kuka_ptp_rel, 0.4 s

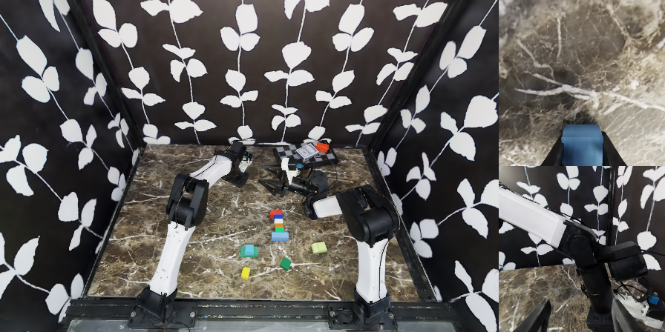R joints 22 120 56 80 -54 14, 403 -7 213, 25 95 16, 97 -25 -2, 59. L joints -22 142 117 -46 3 10, 509 86 20, 27 -18 -94, -54 -84 0, 31. Camera -125 52 898, 64 -1 -77, 0 -100 1

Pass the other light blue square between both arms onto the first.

R: GRIP(59.8)
L: PTP_REL {A1 1.51, A2 -7.32, A3 -8.12, A4 9.26, A5 8.55, A6 -10.73}
L: GRIP(0.0)
